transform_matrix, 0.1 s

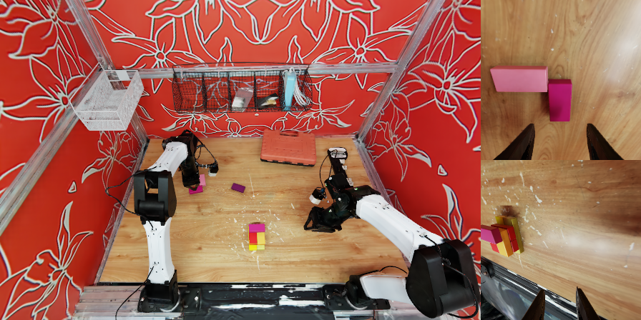R 202 -181 99, -1 47 -88, -1 -88 -47, 33. L 424 269 63, -1 0 -100, -97 -22 1, 50. Camera -107 53 869, 63 1 -78, -1 -100 -2
right matrix: 1.000 -0.014 -0.014 0.202 -0.006 -0.884 0.467 -0.181 -0.019 -0.467 -0.884 0.099; gripper: 0.033
left matrix: 0.224 -0.975 -0.012 0.424 -0.975 -0.224 0.003 0.269 -0.006 0.011 -1.000 0.063; gripper: 0.050

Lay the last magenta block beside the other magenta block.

right matrix: 1.000 -0.013 -0.015 0.202 -0.005 -0.883 0.468 -0.181 -0.019 -0.468 -0.883 0.099; gripper: 0.032
left matrix: 0.223 -0.975 -0.012 0.424 -0.975 -0.223 -0.001 0.269 -0.002 0.012 -1.000 0.061; gripper: 0.051
